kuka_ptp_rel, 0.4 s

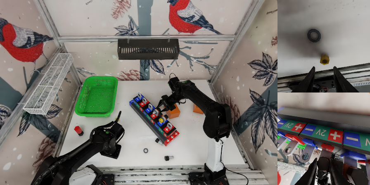R joints 20 118 104 -67 -40 72, 366 -65 140, -12 64 -76, -80 -52 -31, 26. L joints -33 66 35 -59 0 -18, 130 220 43, -1 1 -100, -25 -97 -1, 42. Camera -111 72 887, 64 -1 -77, -2 -100 0

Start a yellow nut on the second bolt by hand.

R: GRIP(0.2)
L: PTP_REL {A1 0.30, A2 1.25, A3 -2.48, A4 3.73, A5 0.11, A6 2.60}
